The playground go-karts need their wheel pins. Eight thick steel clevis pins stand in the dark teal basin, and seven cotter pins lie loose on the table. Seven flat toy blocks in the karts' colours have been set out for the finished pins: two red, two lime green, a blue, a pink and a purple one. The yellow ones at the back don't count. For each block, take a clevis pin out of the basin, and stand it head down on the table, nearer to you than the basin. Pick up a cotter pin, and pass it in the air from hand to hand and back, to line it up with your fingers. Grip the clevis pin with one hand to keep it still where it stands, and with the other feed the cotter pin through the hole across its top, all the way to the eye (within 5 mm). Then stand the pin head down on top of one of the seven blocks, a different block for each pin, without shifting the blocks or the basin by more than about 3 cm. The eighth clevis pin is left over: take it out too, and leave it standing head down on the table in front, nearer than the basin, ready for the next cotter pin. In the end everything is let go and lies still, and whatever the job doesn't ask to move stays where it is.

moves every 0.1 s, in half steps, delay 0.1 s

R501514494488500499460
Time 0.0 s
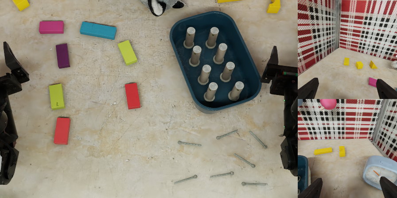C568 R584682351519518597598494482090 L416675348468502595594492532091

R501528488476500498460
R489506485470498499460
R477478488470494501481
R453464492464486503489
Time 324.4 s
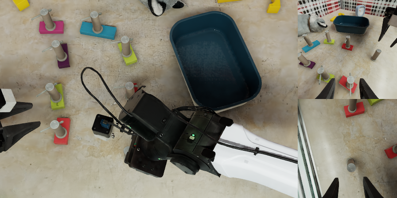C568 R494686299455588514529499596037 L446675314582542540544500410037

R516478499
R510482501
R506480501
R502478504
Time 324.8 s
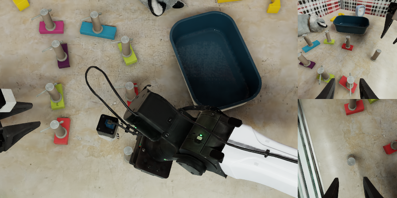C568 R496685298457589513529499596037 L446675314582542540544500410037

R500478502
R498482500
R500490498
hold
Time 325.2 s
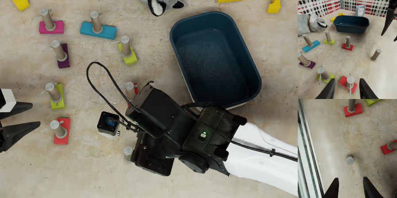C568 R497682299456588514528499596037 L446675314582542540544500410037

hold
hold
hold
hold
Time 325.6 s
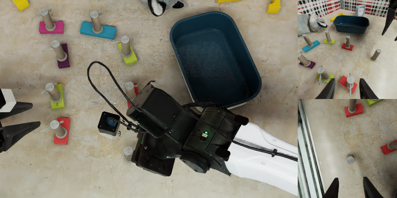C568 R497682299455588513528499596037 L446675314582542540544500410037

hold
hold
hold
hold
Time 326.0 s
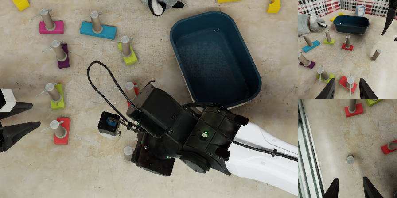C568 R497682299455588513528499596037 L446675314582542540544500410037

hold
hold
hold
hold
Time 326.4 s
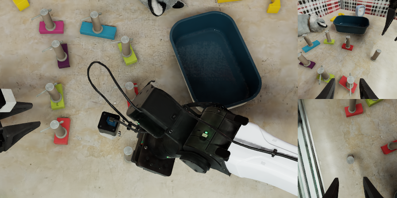C568 R497682299455588513528499596037 L446675314582542540544500410037

hold
hold
hold
hold
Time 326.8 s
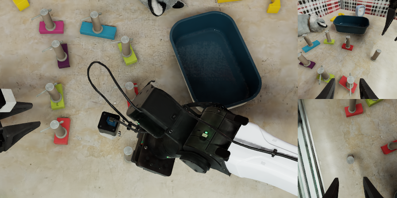C568 R497682299455588513528499596037 L446675314582542540544500410037

done
